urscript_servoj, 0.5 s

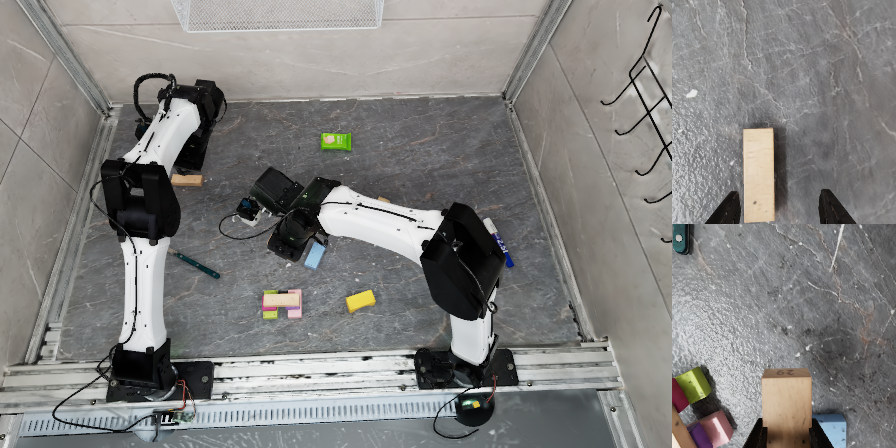R joints 54 109 85 -46 -3 -11, 253 56 93, 15 30 -94, 91 -42 1, 24. L joints -9 143 131 -77 -28 -94, 497 308 62, 9 47 -88, 99 -9 5, 46. Camera -108 -29 862, 47 -3 -88, -4 -100 1
servoj([0.9468, 1.9104, 1.4831, -0.7979, -0.0531, -0.1945]) # right
rq_move(190) # right
servoj([-0.1602, 2.4958, 2.2841, -1.3432, -0.4884, -1.6389]) # left
rq_move(129) # left

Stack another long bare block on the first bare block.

servoj([1.1478, 1.7956, 1.3709, -0.8442, -0.1329, -0.4075]) # right
rq_move(218) # right
servoj([-0.1619, 2.5125, 2.2735, -1.3784, -0.5071, -1.6456]) # left
rq_move(130) # left
